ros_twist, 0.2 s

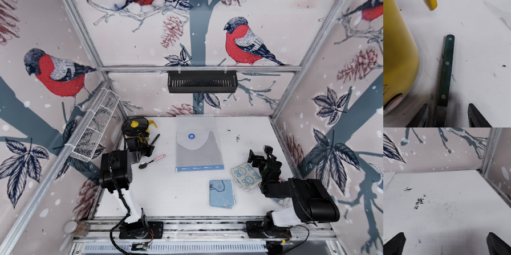R 364 -331 108, 97 -12 -23, -13 -99 -2, 91. L 465 338 25, 72 -25 -64, -32 -95 2, 47. Camera -98 64 897, 64 0 -77, -1 -100 0

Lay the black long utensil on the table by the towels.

right_twist: {linear: {x: 0.000, y: 0.000, z: 0.000}, angular: {x: 0.00, y: 0.00, z: 0.00}}
right_gripper: {position: 0.091}
left_twist: {linear: {x: 0.032, y: -0.005, z: -0.049}, angular: {x: 0.02, y: 0.01, z: -0.09}}
left_gripper: {position: 0.046}
